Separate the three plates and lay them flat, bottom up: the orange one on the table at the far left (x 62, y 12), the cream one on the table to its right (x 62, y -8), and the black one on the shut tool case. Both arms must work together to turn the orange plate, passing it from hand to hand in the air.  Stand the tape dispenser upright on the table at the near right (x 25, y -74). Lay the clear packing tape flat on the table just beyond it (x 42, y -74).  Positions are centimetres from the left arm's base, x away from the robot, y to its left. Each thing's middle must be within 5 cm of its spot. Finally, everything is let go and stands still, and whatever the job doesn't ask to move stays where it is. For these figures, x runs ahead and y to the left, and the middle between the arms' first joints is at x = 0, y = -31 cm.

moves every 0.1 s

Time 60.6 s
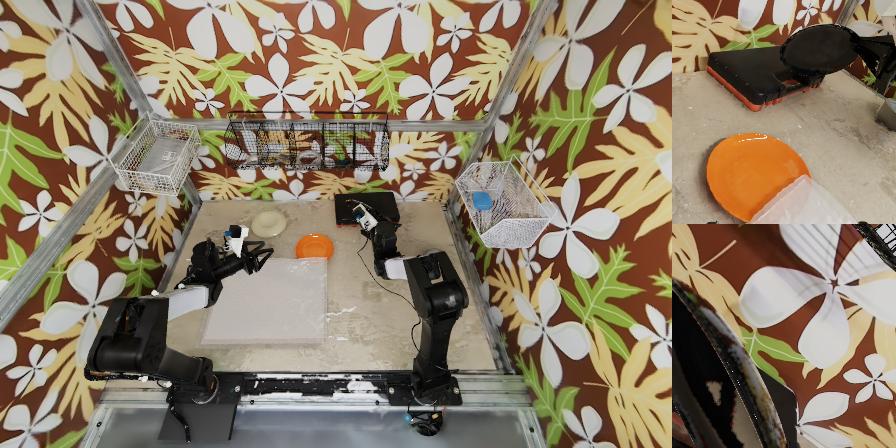C551 R533682417493507600565425510005 L444682374575518563565468431054

R502483554519496433496
R499491552516496444496
R497500550513496453496
R493510541509496467496
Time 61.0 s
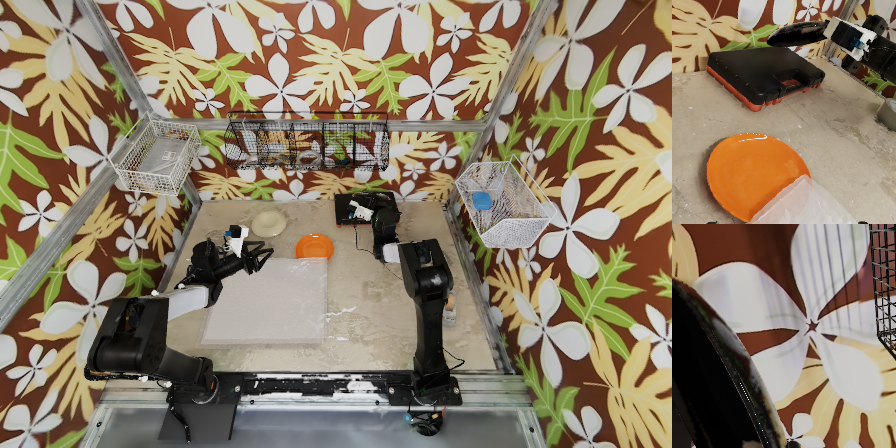C551 R535682434493498600516401500005 L444682374575518563565468431054

R492517534506496478496
R492518523504496488496
R493515516503496494496
R495507509504496498496
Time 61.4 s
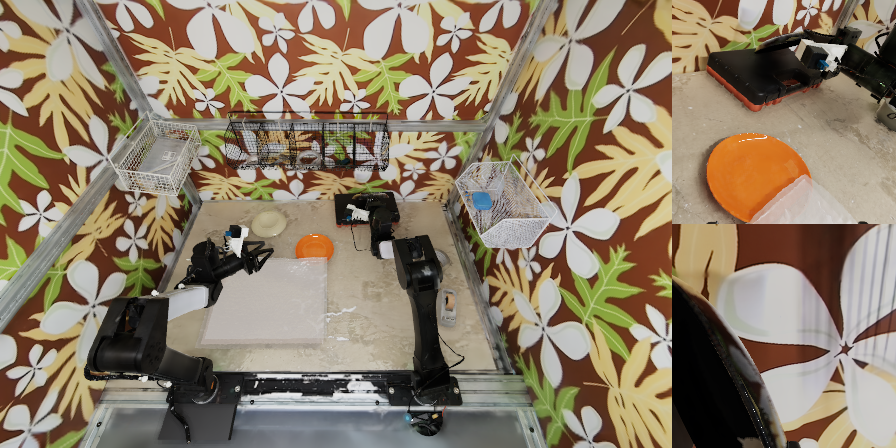C551 R533690440492499600500400499005 L444682374575518563565468431054

R496501506504496500496
R497500505503497500496
R497499504503497501496
R498499504502497501496
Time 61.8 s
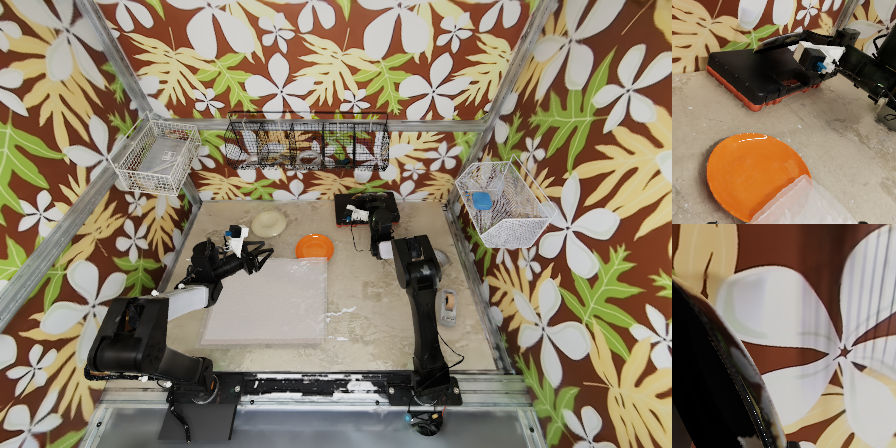C551 R533690441491498600499400498005 L444682374575518564565468431054

R498499504502497501496
R498499504502497501496
R498499504502497501496
R498498503502497502496
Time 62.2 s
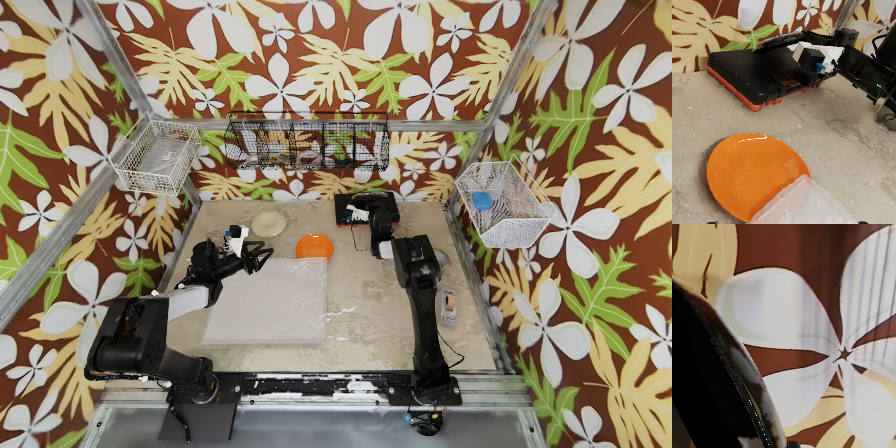C551 R533690441490497599499400497005 L444682374575518564565468431054

R498498502
R498498501
R498498501
R499498500
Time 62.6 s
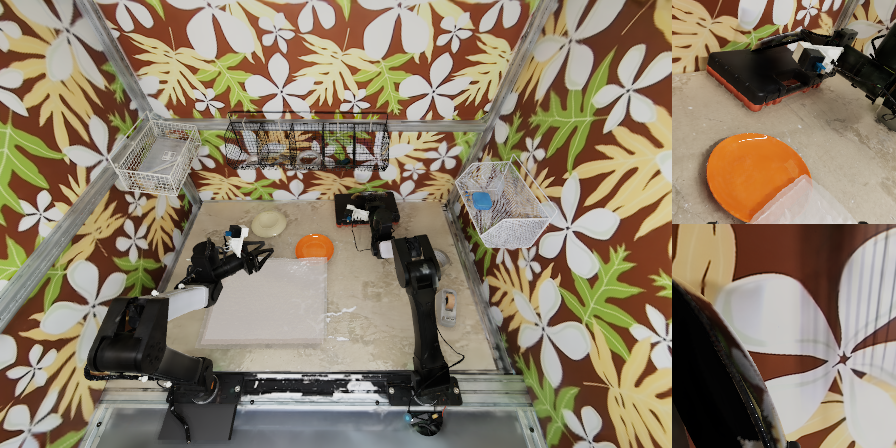C551 R533690442488496599500400496005 L444682374575518564565468431054

hold
hold
hold
hold
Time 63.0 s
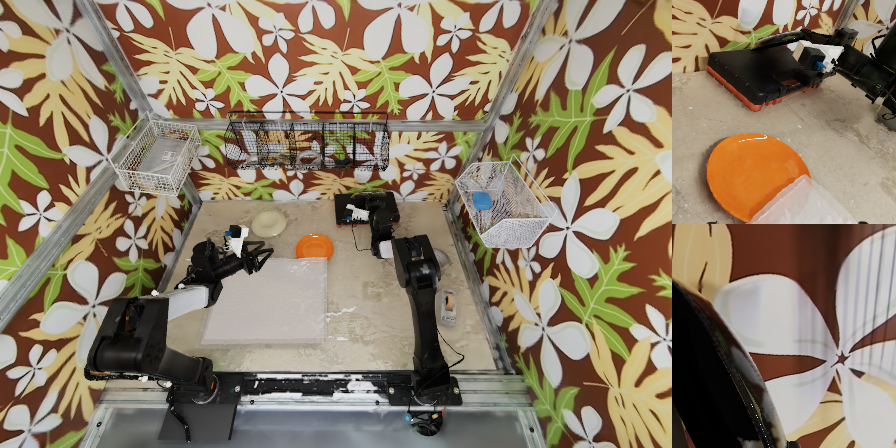C551 R533690442488496599501400496005 L444682374575518564565468431054

R500502497495500499540
R501505495490500498540
R501515491478500497532
R501521487468500496507
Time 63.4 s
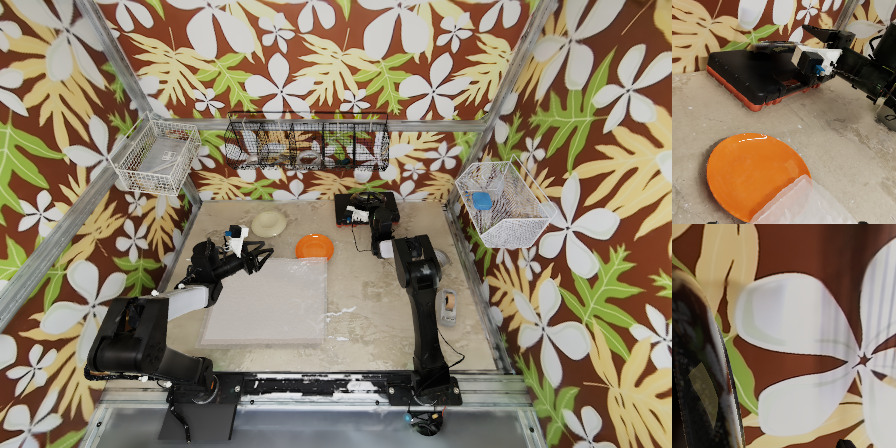C551 R533694441488506599500400506048 L444682374575518564565468431054

R501526486462500495500
R501534486458500495500
R501539484456500495500
R501543477455500495500
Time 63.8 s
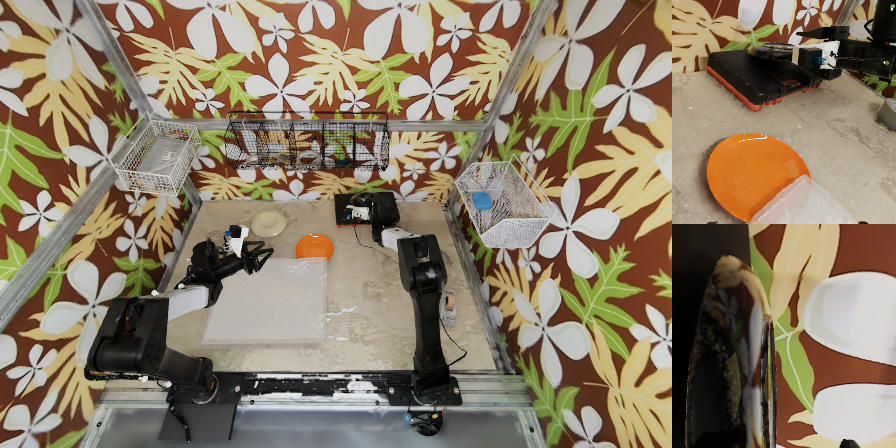C551 R533699441490538592496407538049 L444682374575518564565468431054

R502533461458500496500
R502523447462500496500
R498507431469502503500
R494486424476505510500
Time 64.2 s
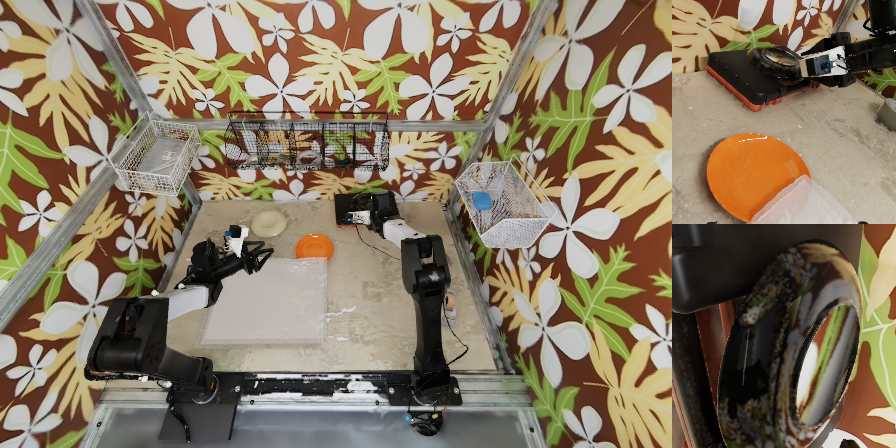C551 R535705430492564576498424564049 L444682374575518564565468431054

R484480425476511525500
R472484432474516538500
R466495438469521549500
R464507436463524556500
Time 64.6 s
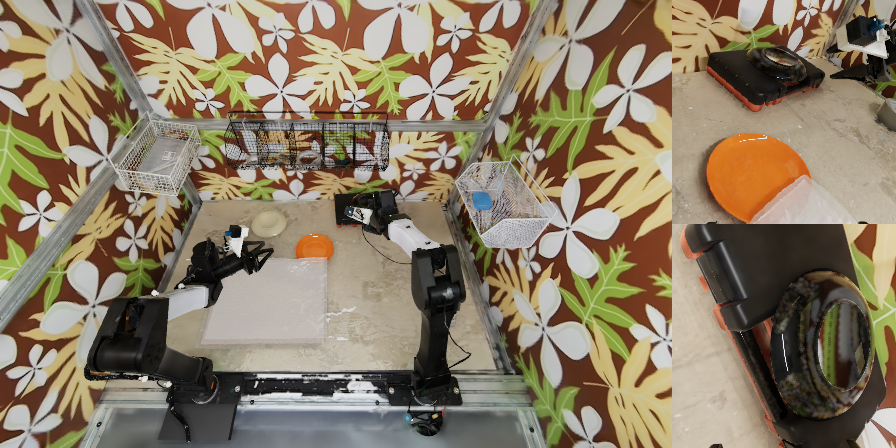C551 R529696416478570568534441573049 L444682374575518564565468431054

R464510436460526559500
R462506437459527560500
R463507446455530555500
R464509455452532550500
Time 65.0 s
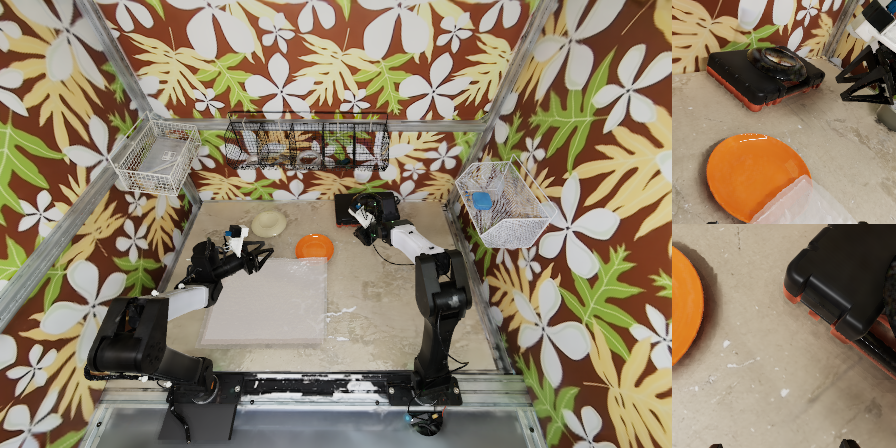C551 R519699403455572552574497568049 L444682374575518564565468431054

R466516465446533543500
R466526469440532539500
R466535472437530535500
R467541469435529533500
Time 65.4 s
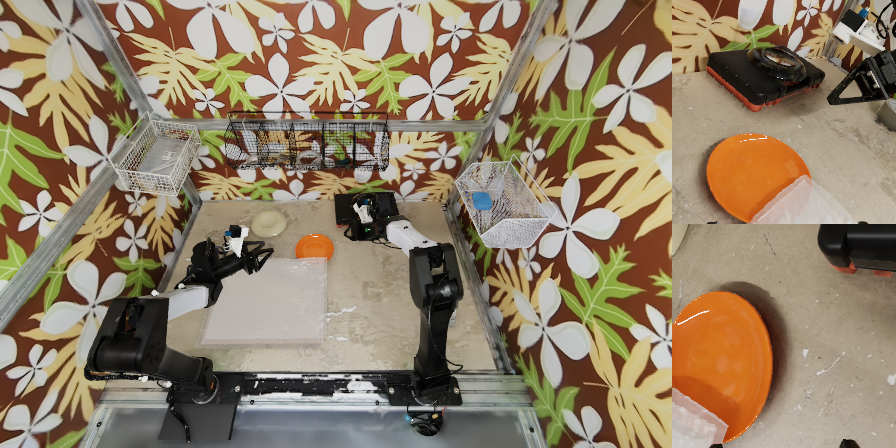C551 R510704400440571536580553529049 L444682374575518564565468431054

R473535467443523526500
R477524470454517521500
R484511475469509513500
R488503479480504508500
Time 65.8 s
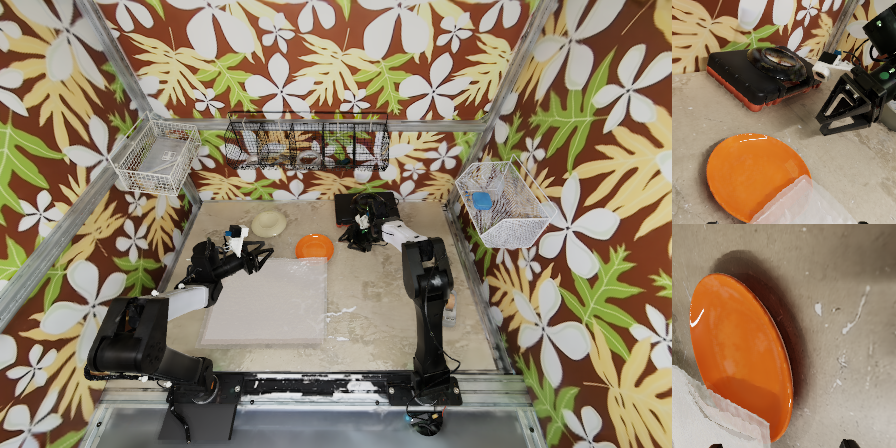C551 R505711397431569522569572490049 L444682374575518564565468431054

R492502482487500504500
R494504482490499502500
R495506482491498501500
R495506482492497500500
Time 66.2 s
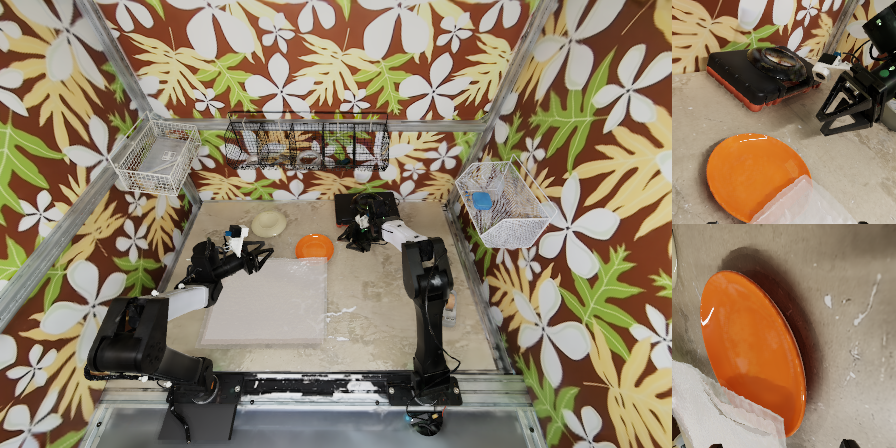C551 R504710396429567520566574486049 L444682374575518564565468431054

R496506484493497500500
R498506487495498500500
R500505492497499500500
R501504496
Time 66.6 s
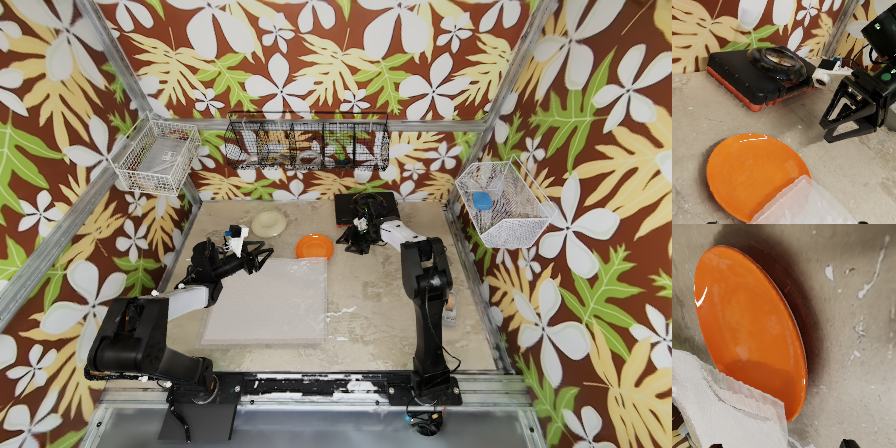C551 R503710393428568515566573484049 L444682374575518564565468431054

R502504497
R501503497
R501502499
hold
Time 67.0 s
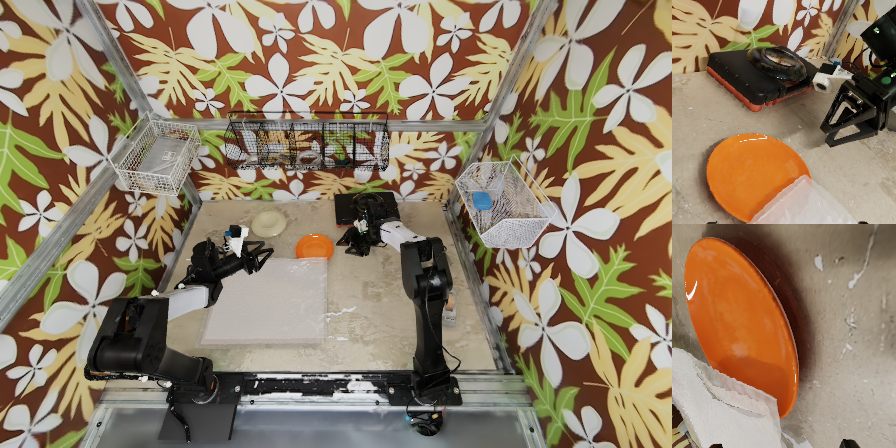C551 R503712392428568514566573482049 L444682374575518564565468431054

R500499501
R500499502
R501499502
R500498502
R500499502
R500499502
R500499501
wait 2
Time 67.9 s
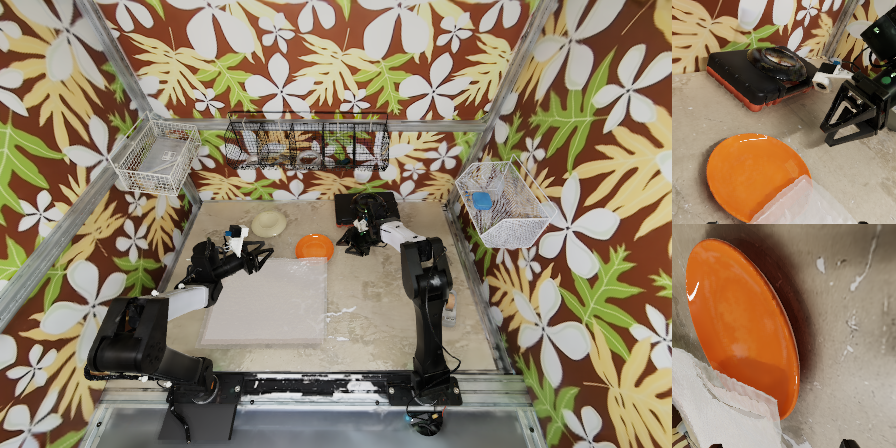C551 R503711392428568515566573483049 L444682374575518564565468431054

hold
hold
hold
R497503502500500500483
R494507504500500500483
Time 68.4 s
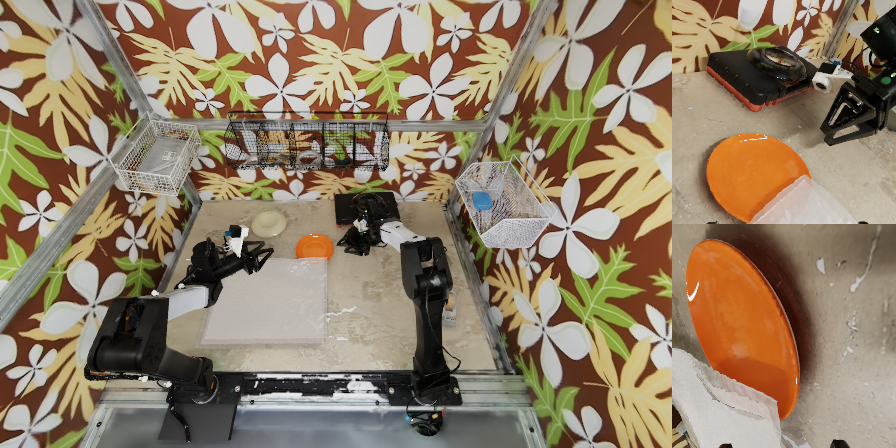C551 R503712392428568515566573484037 L444682374575518564565468431054

R486517507500500500491
R479526508
R475528509
R474523512
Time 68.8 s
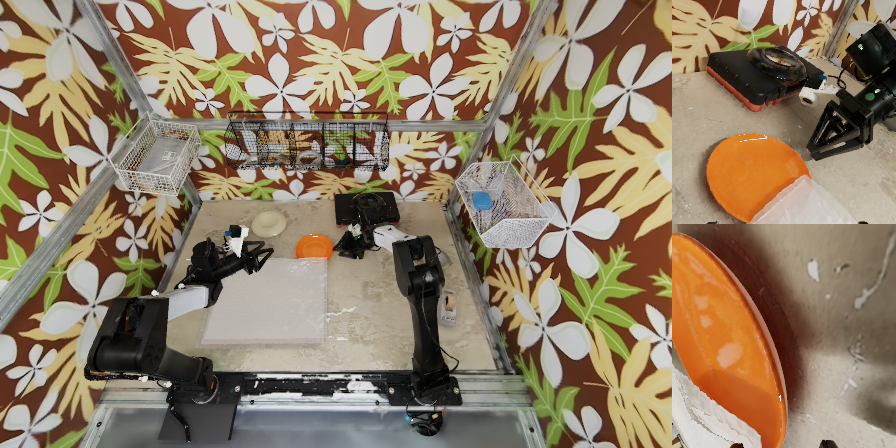C551 R497720392428568512566573483033 L444682374575518564565468431054

R476511515
R477503517502503500500
R481500514502503499500
R485501511
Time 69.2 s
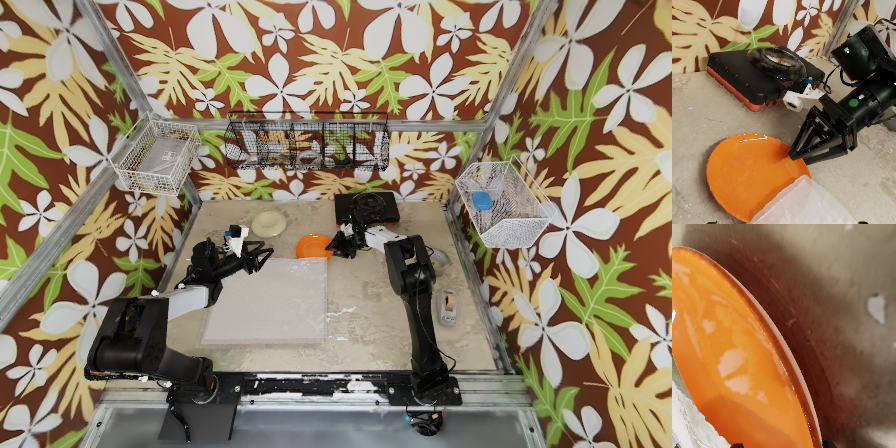C551 R490721395428568513566573485033 L444682374575518564565468431054

R492502508
R496503507
R498502507
R498502506
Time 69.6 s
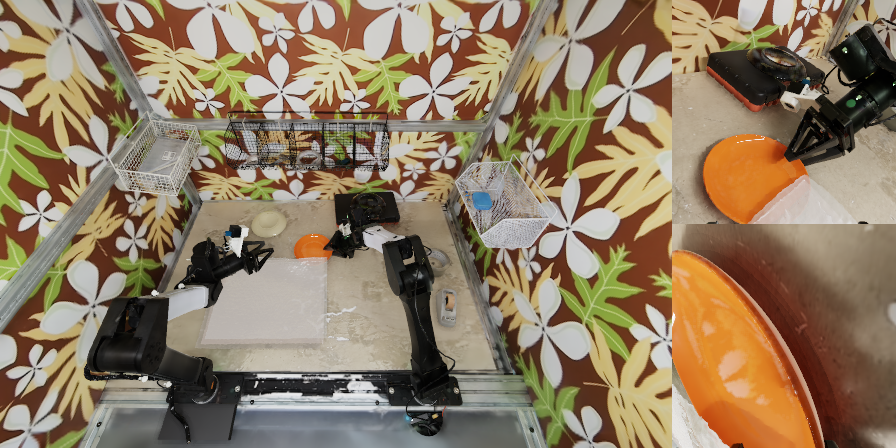C551 R489722395428568513566573484033 L444682374575518564565468431054

R498502506
R498502506
R498502505
R499501502
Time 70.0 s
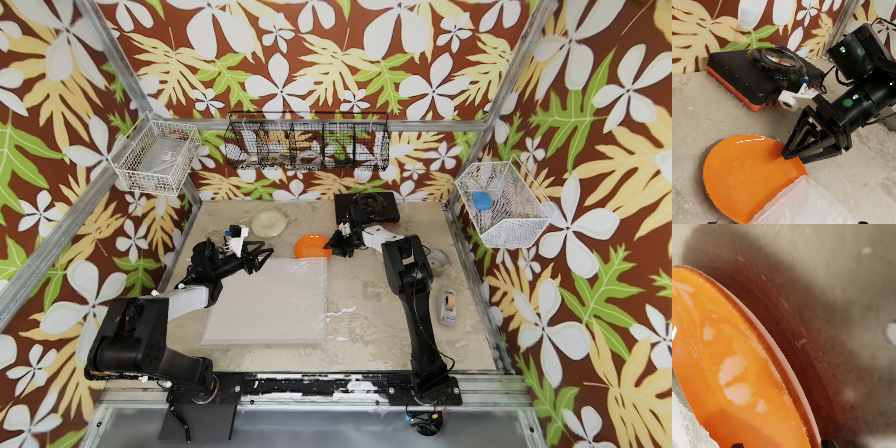C551 R489722396429569515567573483033 L444682374575518564565468431054

hold
hold
hold
hold
R500500500500500500467
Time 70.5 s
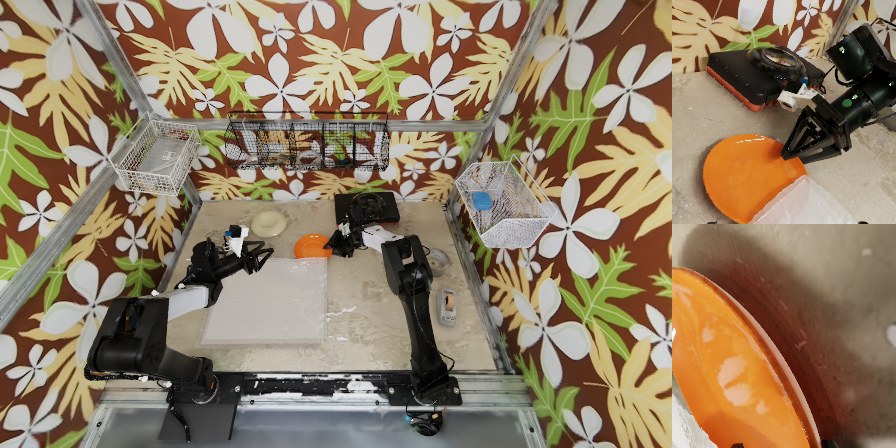C551 R489722396429569515567572483023 L444682374575518564565468431054

R500500500500500500467
R500500500500499500488
hold
hold
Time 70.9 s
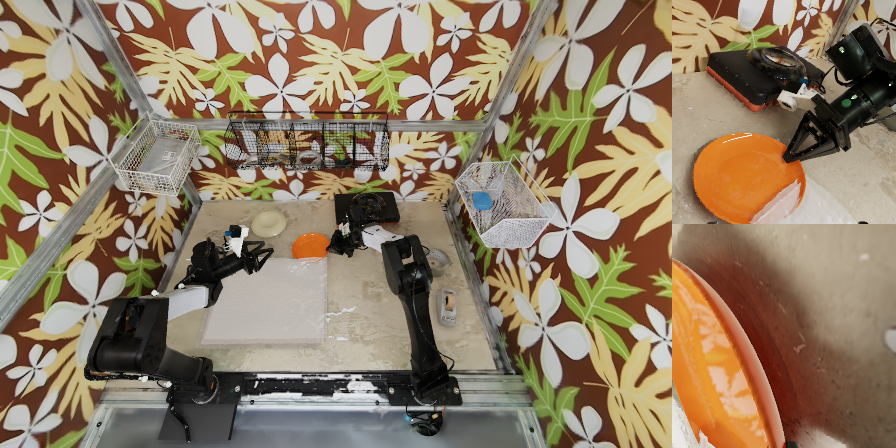C551 R489722397429569515567572483004 L444682374575518564565468431054

hold
hold
hold
hold
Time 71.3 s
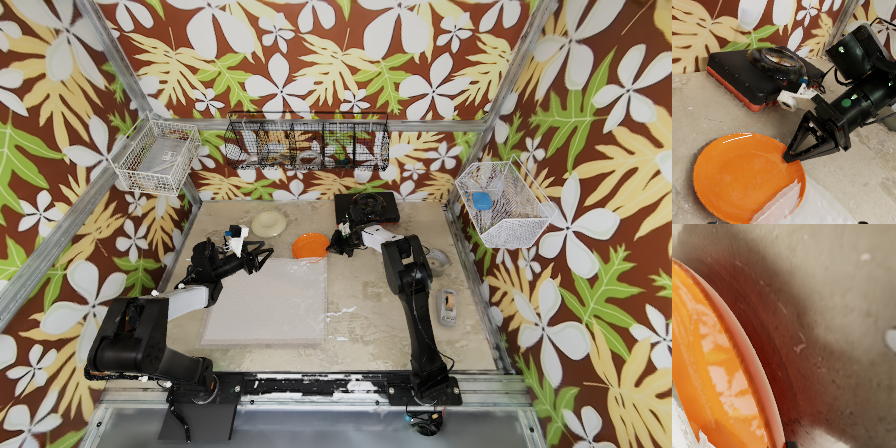C551 R489722397429569515567572483004 L444682374575518564565468431054

hold
R499497502
R499496505
R500490510502499501497
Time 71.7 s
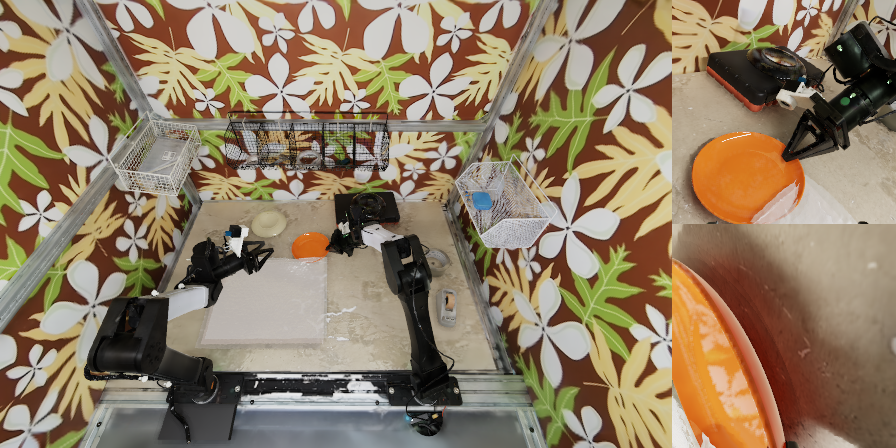C551 R489722398429569514568572484004 L444682374575518564565468431054

R500484514503498502497
R500472516509494503497
R500463516515490505497
R500455509526486505497
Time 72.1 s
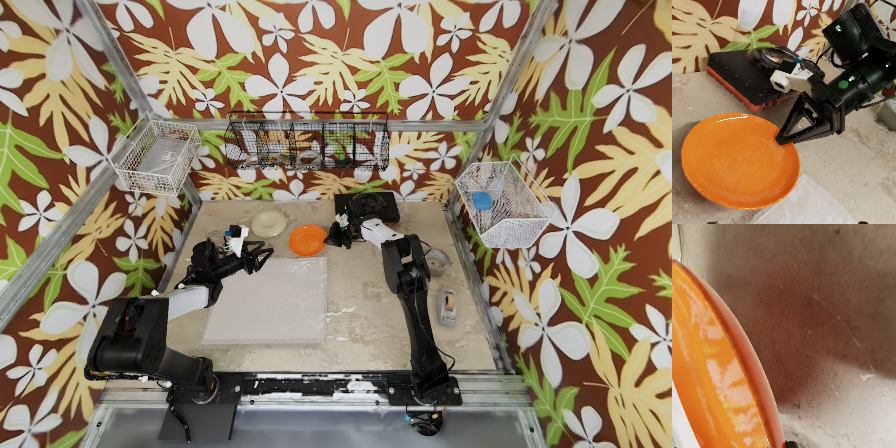C551 R487715402427566516566575496004 L444682374575518564565468431054

R501449504534484506497
R500441497546483506497
R496428496556482508497
R493422496563482509497
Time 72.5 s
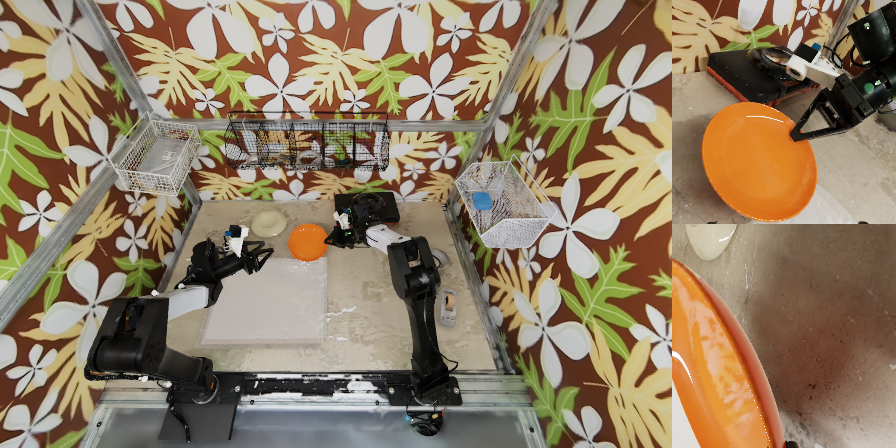C551 R488709398422558523562572530004 L444682374575518564565468431054

R491421498566482510497
R492428497563484509497
R492434495559485509497
R493442495548488507497
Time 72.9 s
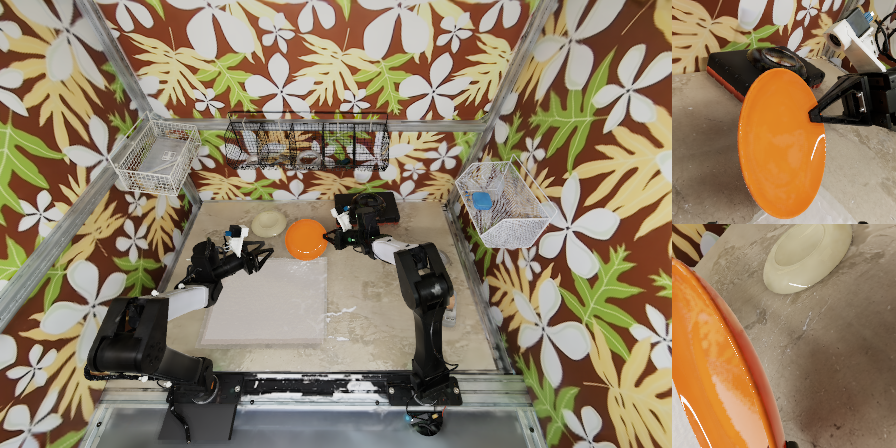C551 R487698396414538534550550571004 L444682374575518564565468431054

R494447495539490507497
R495454497528494506497
R497461497520496505497
R498467497514498504497
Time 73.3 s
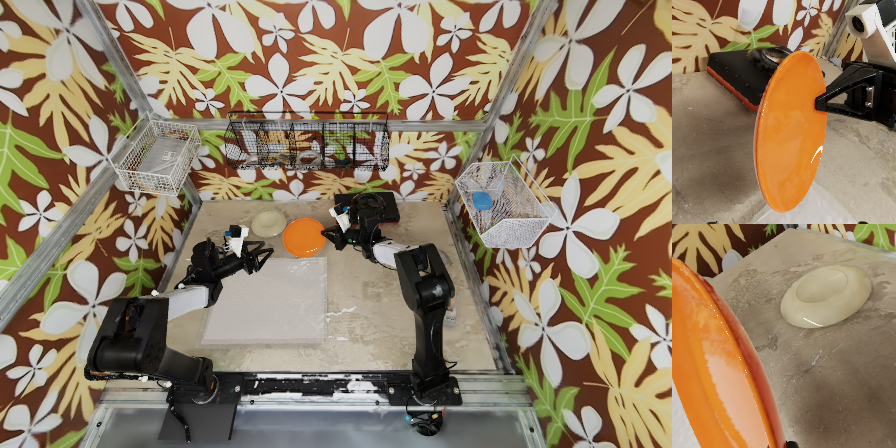C551 R485692396411528536544535583004 L444682374575518564565468431054

R499471497510499503497
R500473496508500503497
R500474496508500503497
R500476497507500503497
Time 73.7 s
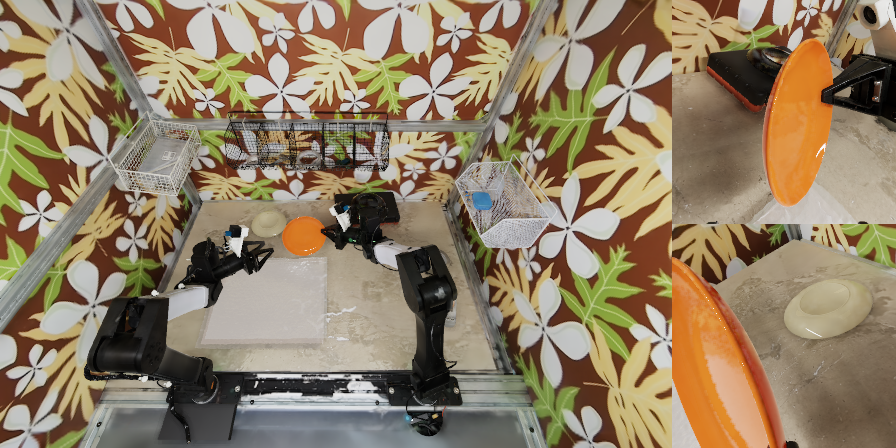C551 R485688395410525537543530585004 L444682374575518564565468431054

R499485499505500502497
R499496500
R500504499
R500506499
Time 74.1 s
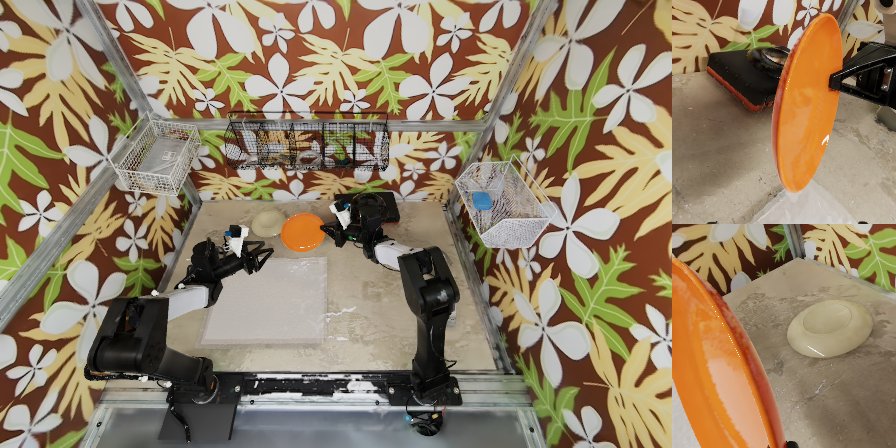C551 R485684395410522537542527586004 L444682374575518564565468431054

R501505500
R500503501
R500503501
R500503501
R500503501
R500503501
R500503501
R500503501
R500503501
R500503501
R500502501
R500502501
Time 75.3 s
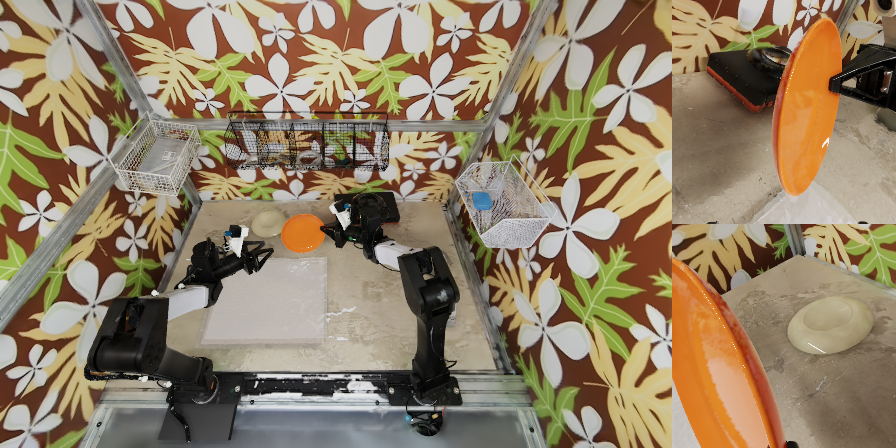C551 R485685395410522537542528586004 L444682374575518564565468431055

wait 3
L506502506
L511504513499501499500
L521508524498501499500
L529513532496501498500
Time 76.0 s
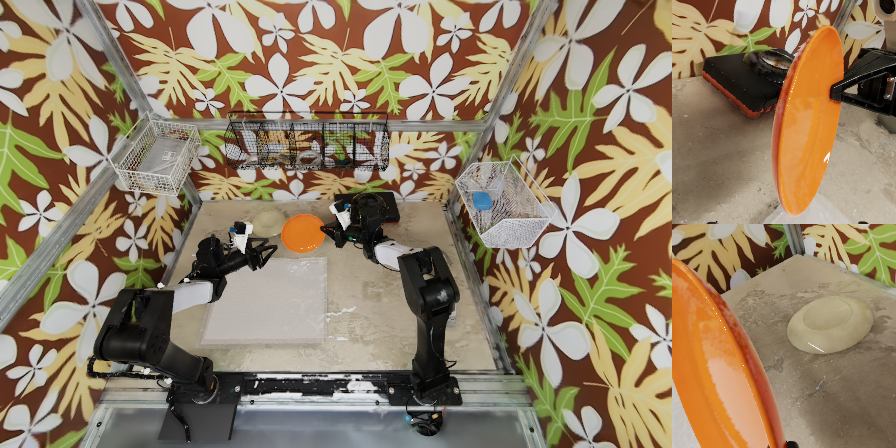C551 R485685395410522537543528586004 L448683379577517562564468430055

L531514532496500499500
L529512529497498499500
L520508522498497499500
L515507517498497499500
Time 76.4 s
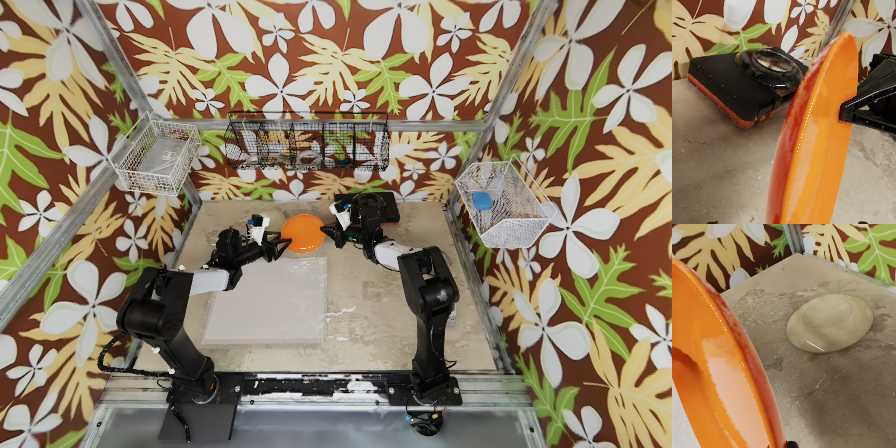C551 R485685395410523537543528586004 L458685386577518561563467429055

L507507511498497499500
L503507507498498499500
L501507504
L501507503
